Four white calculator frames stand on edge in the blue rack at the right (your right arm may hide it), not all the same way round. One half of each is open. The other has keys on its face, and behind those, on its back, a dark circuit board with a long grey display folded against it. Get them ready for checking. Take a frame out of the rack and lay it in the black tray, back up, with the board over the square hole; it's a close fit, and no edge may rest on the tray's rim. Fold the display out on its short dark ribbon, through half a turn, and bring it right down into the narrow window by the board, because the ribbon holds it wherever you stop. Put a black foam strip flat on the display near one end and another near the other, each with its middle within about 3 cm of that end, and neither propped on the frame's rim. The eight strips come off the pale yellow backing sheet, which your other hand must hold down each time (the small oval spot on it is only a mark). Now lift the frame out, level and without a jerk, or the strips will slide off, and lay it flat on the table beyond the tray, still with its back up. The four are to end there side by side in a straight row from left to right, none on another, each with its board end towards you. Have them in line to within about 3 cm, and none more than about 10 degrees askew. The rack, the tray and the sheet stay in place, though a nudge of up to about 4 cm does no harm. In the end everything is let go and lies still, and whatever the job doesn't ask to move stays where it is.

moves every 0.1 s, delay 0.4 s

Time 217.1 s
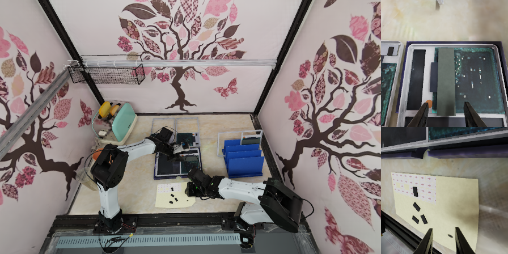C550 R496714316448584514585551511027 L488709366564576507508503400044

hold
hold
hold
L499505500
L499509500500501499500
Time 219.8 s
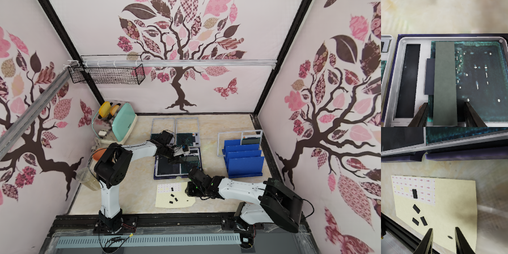C550 R496715317448584515585551509027 L489716366565576506506502400036

L496495494472500499500
L496495494469499499507
L496495494469499500500
L496495494469500500500
L496495494470500500500
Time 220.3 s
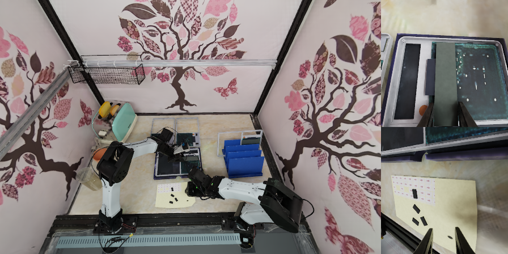C550 R496715317448584515585551509027 L489715367567574494506486401029

L496495495473500500500
L496495497477500501500
L497495498480500501500
L498496499483500501500
L497497498488500501500
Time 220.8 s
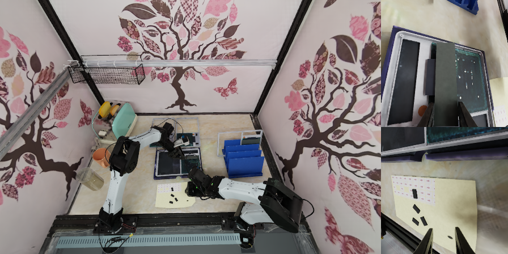C550 R496715317448584515585551509027 L489713368569566469506453412029

L497498497493500501500
L498498497496500501500
L498498497497500501500
L498498497497500501500
L498499497497500501500
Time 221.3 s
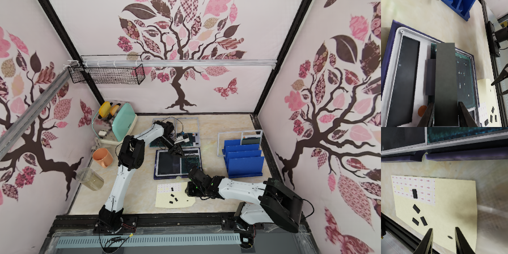C550 R496715317448584515585551509027 L489712369569559458505438422029

L498499497497500501500
L498499497
L498499497
L498499498
L499499498
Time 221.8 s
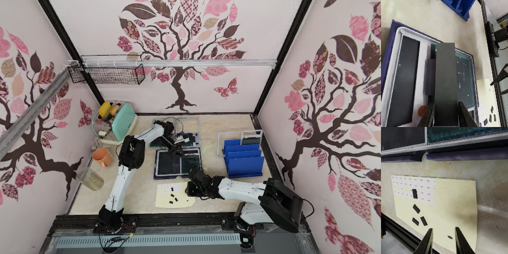C550 R496715317448584515585551509027 L489712368569559457505438422029

hold
hold
hold
hold
L500496501506500501525
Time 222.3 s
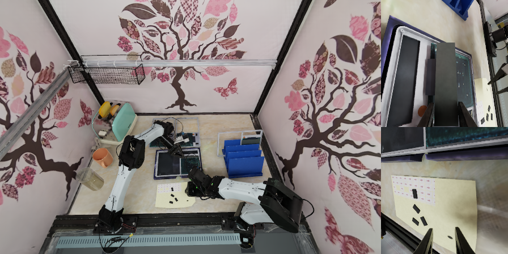C550 R496715317448584515585551509028 L489712368568558456505436424029

L500493502512500501525
L503492504519500501515
L506491510527500502500
L512491514532500501500
L518491516535500500500
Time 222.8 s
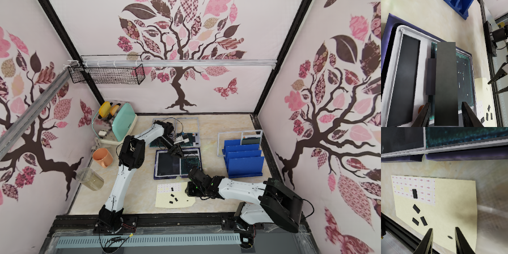C550 R496715317448584515585551509028 L488712367568558456506436424052

L522492518536500499500
L524492520537499498500
L524492520537499498500
L523493520537498498500
L522493522537498498500
